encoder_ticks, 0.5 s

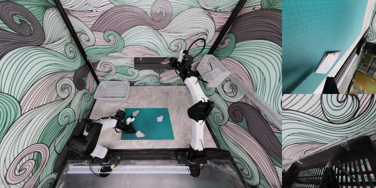R joints 6 133 144 -15 -11 36, 658 -203 413, 96 29 -7, 19 -78 -59, 1. L joints -18 90 32 -26 51 -10, 169 111 41, -18 -76 -63, -12 -62 78, 0. Camera -58 59 800, 65 0 -76, 0 -100 0
2118,3563,3681,1874,1928,2452,1,1845,3072,2416,1753,2628,1935,0

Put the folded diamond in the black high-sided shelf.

2119,3562,3675,1879,1929,2454,16,1845,3072,2416,1753,2628,1935,0
